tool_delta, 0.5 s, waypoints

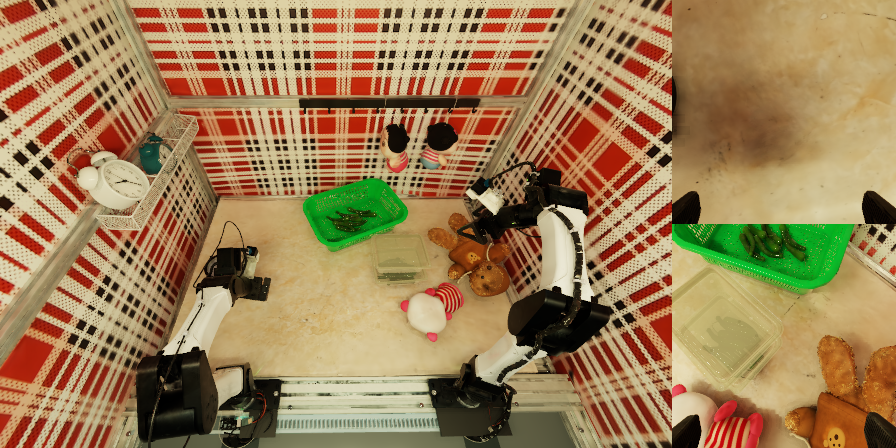R 382 588 493, -48 75 46, 70 1 72, 94. L -260 793 402, 5 88 48, 99 3 -16, 94. Camera 880, 0 77 64, 100 -1 0

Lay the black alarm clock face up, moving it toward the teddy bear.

R500500500500500500501 L517364524512492470501
